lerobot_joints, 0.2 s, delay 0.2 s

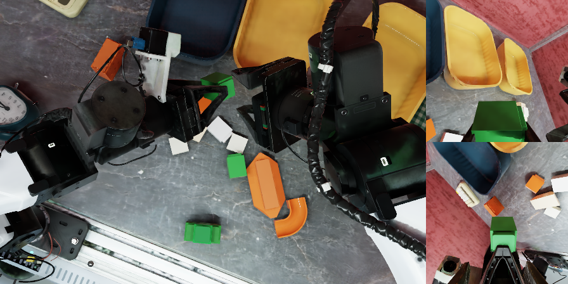R joints 38 98 90 -43 -25 93, 310 27 226, 19 67 -72, -65 -46 -61, 49. L joints -36 68 35 11 0 -50, 307 74 182, 74 -55 -39, -15 -70 70, 42. Camera 154 22 743, 14 4 -99, 36 -93 2
{"right_j1.pos": 37.7, "right_j2.pos": 97.6, "right_j3.pos": 89.7, "right_j4.pos": -43.4, "right_j5.pos": -25.3, "right_j6.pos": 92.9, "right_grip.pos": 52, "left_j1.pos": -36.5, "left_j2.pos": 68.3, "left_j3.pos": 34.8, "left_j4.pos": 10.8, "left_j5.pos": 0.1, "left_j6.pos": -50.0, "left_grip.pos": 44}

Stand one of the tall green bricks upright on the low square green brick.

{"right_j1.pos": 37.9, "right_j2.pos": 97.8, "right_j3.pos": 89.9, "right_j4.pos": -43.4, "right_j5.pos": -25.3, "right_j6.pos": 93.3, "right_grip.pos": 52, "left_j1.pos": -36.5, "left_j2.pos": 67.5, "left_j3.pos": 34.7, "left_j4.pos": 12.0, "left_j5.pos": 0.5, "left_j6.pos": -49.7, "left_grip.pos": 0}
